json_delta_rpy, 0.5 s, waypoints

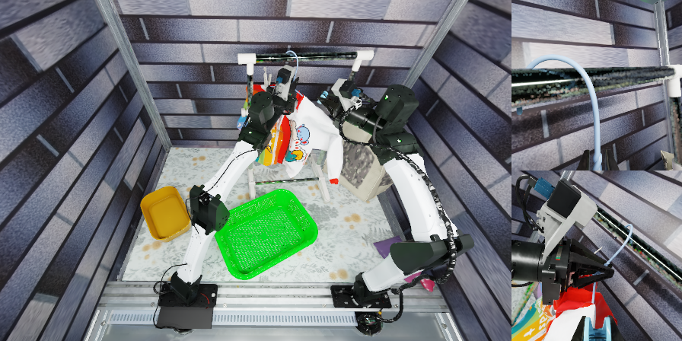R 434 -117 535, 69 73 5, 57 -58 58, 16. L 536 -45 530, 75 -54 39, -53 -84 -12, 12. Camera -107 84 865, 62 -1 -78, 0 -100 2

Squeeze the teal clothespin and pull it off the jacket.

{"right": {"position": {"x": -23.6, "y": -4.4, "z": -15.4}, "rotation": {"roll": 13.6, "pitch": 16.0, "yaw": -0.1}, "grip": 0.00}, "left": {"position": {"x": 2.0, "y": 2.5, "z": -0.4}, "rotation": {"roll": -0.2, "pitch": 0.8, "yaw": 1.1}, "grip": 0.00}}
